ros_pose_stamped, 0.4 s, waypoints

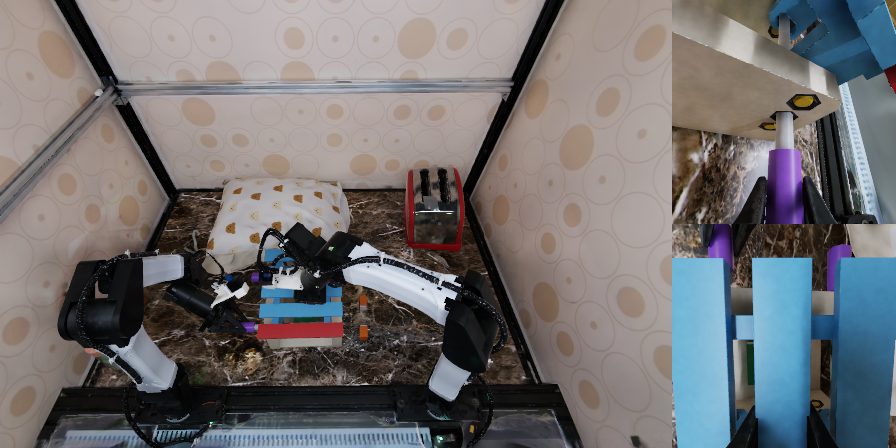R 217 22 178, 19 35 -92, 98 1 21, 32. L 167 178 87, -29 -81 -51, -86 -1 51, 24. Camera -151 -56 866, 64 -1 -76, -1 -100 0
right_pose: {position: {x: 0.2172, y: 0.0216, z: 0.1780}, orientation: {x: -0.675, y: -0.710, z: -0.197, w: 0.052}}
right_gripper: {position: 0.0318}
left_pose: {position: {x: 0.1671, y: 0.1783, z: 0.0874}, orientation: {x: 0.697, y: -0.520, z: 0.146, w: 0.472}}
left_gripper: {position: 0.0240}

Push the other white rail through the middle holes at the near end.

right_pose: {position: {x: 0.2171, y: 0.0216, z: 0.1780}, orientation: {x: -0.674, y: -0.710, z: -0.197, w: 0.052}}
right_gripper: {position: 0.0215}
left_pose: {position: {x: 0.1689, y: 0.1608, z: 0.0917}, orientation: {x: 0.690, y: -0.500, z: 0.170, w: 0.494}}
left_gripper: {position: 0.0219}
